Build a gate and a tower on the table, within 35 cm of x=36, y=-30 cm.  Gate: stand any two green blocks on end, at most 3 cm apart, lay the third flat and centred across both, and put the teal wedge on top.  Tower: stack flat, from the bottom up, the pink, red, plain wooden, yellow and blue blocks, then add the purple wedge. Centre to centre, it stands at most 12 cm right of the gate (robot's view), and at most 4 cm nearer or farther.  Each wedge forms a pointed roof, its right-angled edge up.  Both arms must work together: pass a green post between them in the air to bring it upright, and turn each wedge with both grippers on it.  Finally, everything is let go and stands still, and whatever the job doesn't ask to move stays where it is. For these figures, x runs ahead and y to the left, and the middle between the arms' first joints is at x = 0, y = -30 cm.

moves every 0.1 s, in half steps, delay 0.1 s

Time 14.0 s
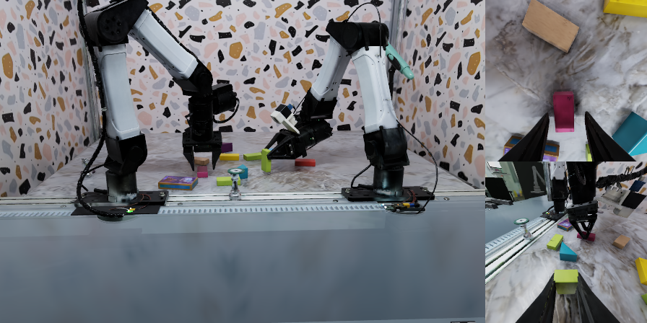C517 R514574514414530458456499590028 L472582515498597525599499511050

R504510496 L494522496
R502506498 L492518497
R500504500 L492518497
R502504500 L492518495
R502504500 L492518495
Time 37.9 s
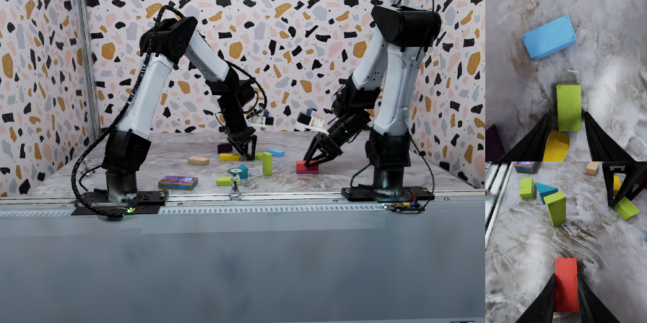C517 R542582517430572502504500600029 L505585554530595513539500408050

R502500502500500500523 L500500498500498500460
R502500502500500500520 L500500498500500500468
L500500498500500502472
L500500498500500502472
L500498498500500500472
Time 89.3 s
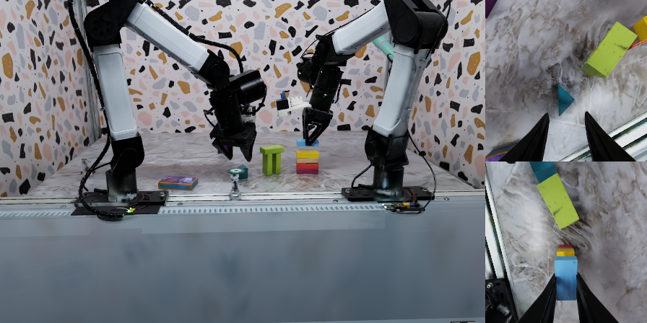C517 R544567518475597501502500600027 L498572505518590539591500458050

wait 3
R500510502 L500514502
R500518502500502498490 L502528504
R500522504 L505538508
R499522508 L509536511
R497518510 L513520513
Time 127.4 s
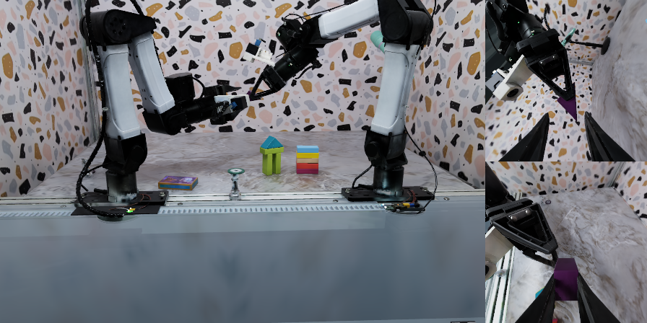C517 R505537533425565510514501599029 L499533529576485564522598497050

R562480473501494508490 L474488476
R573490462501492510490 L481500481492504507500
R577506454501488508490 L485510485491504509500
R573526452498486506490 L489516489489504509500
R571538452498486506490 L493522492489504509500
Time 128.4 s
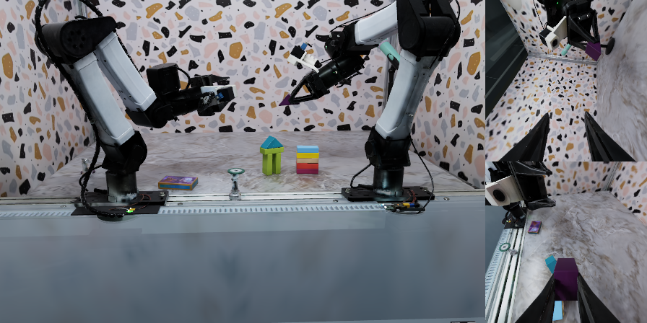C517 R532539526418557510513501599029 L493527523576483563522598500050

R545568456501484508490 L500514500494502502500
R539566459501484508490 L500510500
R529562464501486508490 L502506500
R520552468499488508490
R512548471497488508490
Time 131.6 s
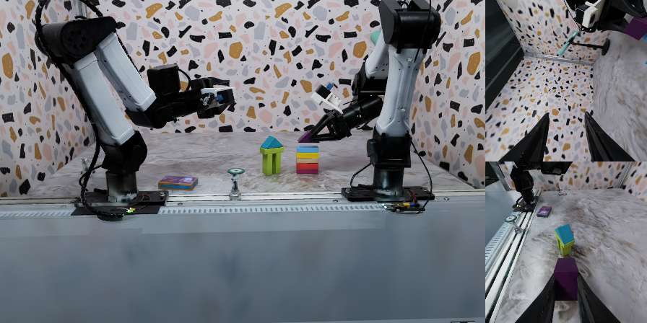C517 R544563517412548502503502600029 L493529523577486563521598496050

R498518506
R499516508
R499512508
R501510508
R500508506
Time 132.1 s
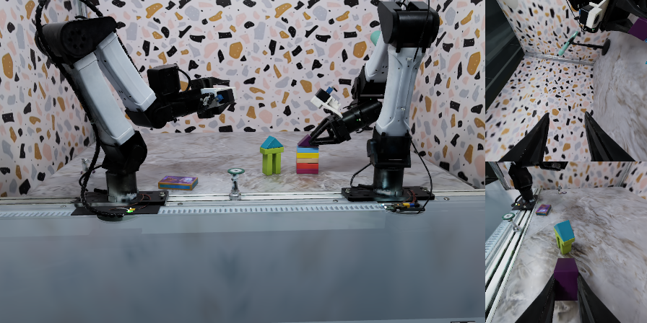C517 R544565517412548502503502600029 L493529523577486563521598496050

R500506506
R498504504
R498504504
R498504504
R500504504
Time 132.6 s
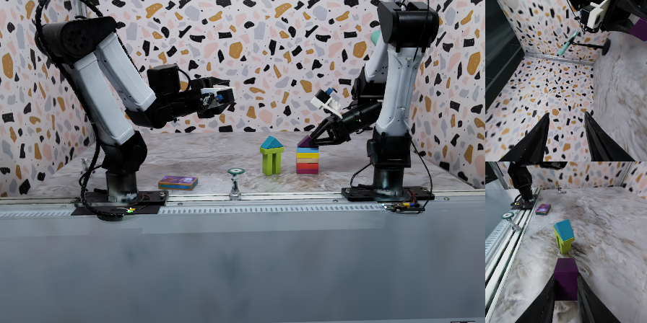C517 R544565517412548502503501600029 L493529523577486563521598496050

hold
hold
hold
hold
hold
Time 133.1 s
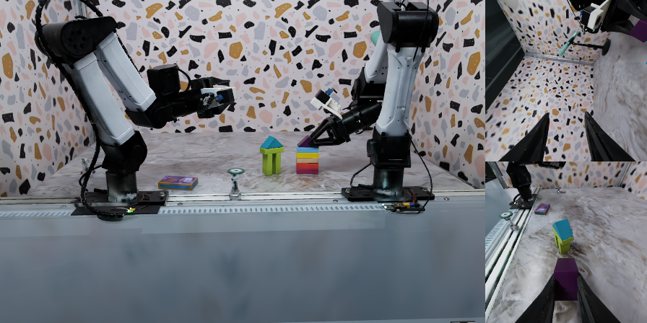C517 R544566518412548503504501600029 L493529523577486563521598496050

R500500500500500500522
R500500500500500500522
R500500500500500500516
hold
hold
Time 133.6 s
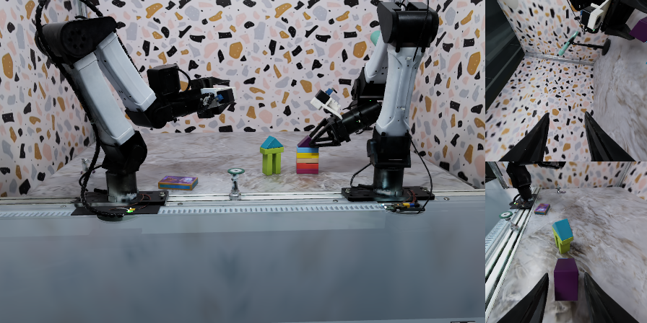C517 R544566518412548503504501600050 L493529523577486563521598496050

hold
R502490500
R504478500
R508456499498502496500
R512432501500506494500
R516434505499516486500
R520452498490526481500
R524478496482534473500
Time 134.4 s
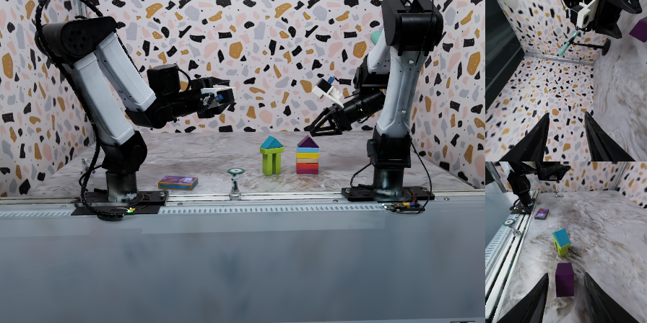C517 R545557518413549507508500600050 L493529523577486563521598496050

R530490500478540472500
R534494501478542470500
R536494503478544470500
R528498504482532475500
R527496506486530475500
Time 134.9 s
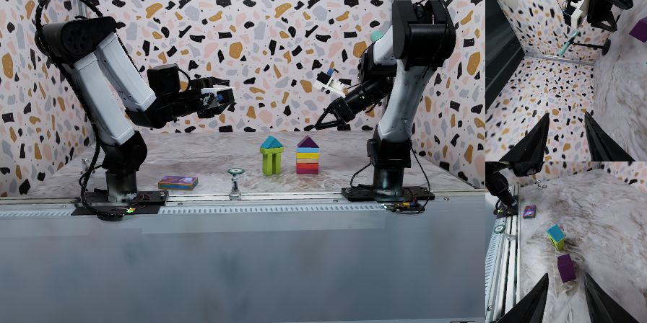C517 R549555518423561518530509595050 L493529523577486563521598496050

R525492508488528477500
R527486510492528477500
R527482512494532474500
R529484512492536471500
R525486510496530474500
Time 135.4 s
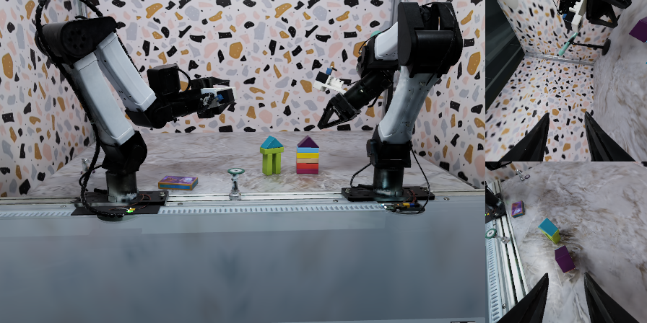C517 R552555517434571522545514588050 L493529523577486563521598496050

R525488514496530476500
R523488514496532476500
R519486515500524480500
R517484517505518486500
R517484519507512489500
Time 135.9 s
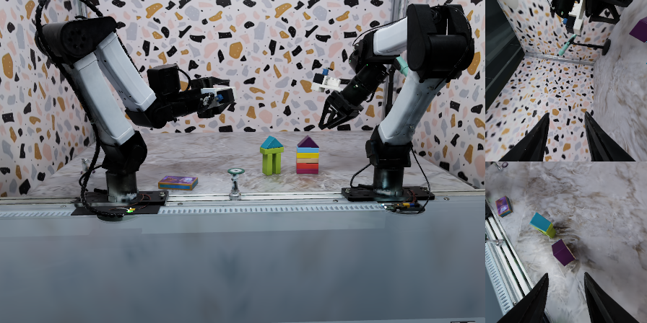C517 R554555517445580524558516580050 L493529523577486563521598497050

R513484517510508493500
R509482517512504493500
R509482517512504493500
R507482515512502495500
R505488510508502497500
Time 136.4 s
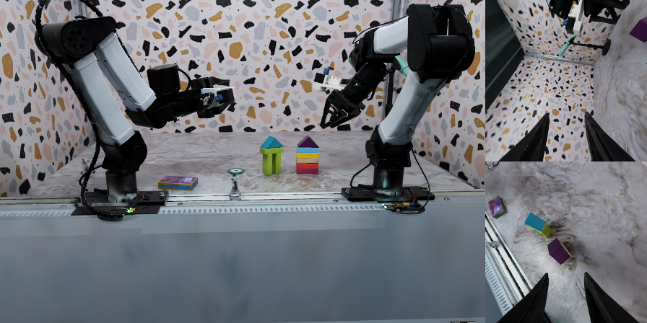C517 R555554518449581527562513578050 L493529523577486563521598497050

R502494506
R500498504
R498498504
R498498504
hold
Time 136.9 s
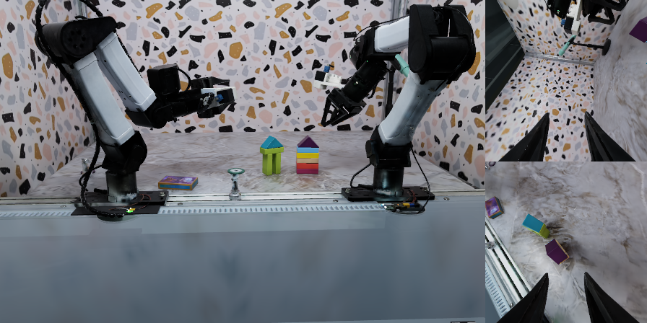C517 R556554519450581529563511577050 L493529523577486563521598497050

hold
hold
hold
hold
hold
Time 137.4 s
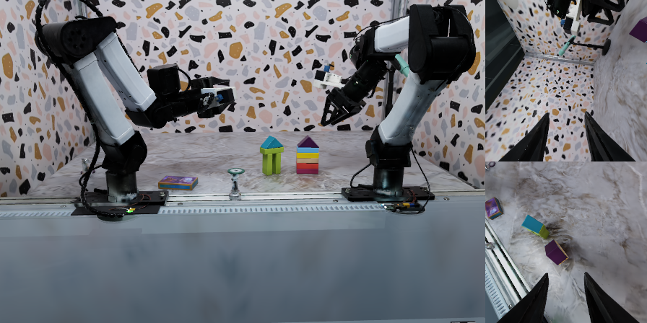C517 R556553519450581530563510577050 L493529523577486563521598497050

hold
hold
hold
hold
hold
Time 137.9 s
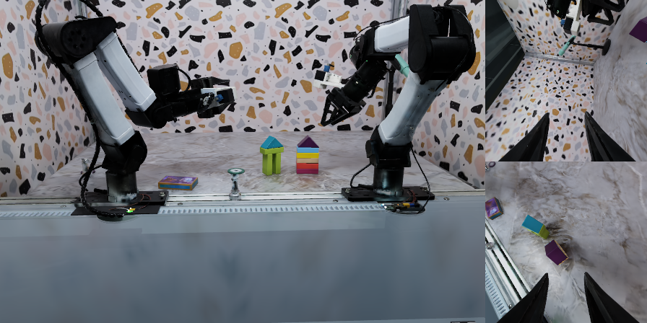C517 R556553519450581530563510577050 L493529523577486563521598497050

hold
hold
hold
hold
hold
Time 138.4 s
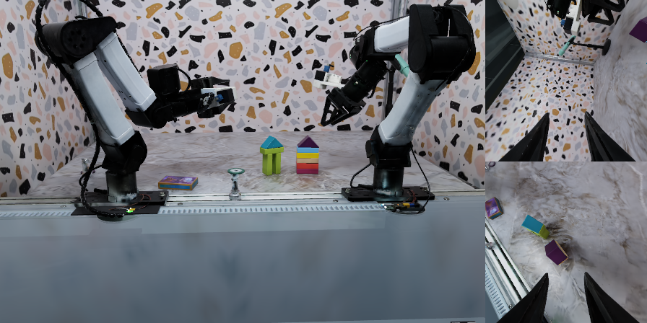C517 R556553519450581530563510577050 L493529523577486563521598497050

done
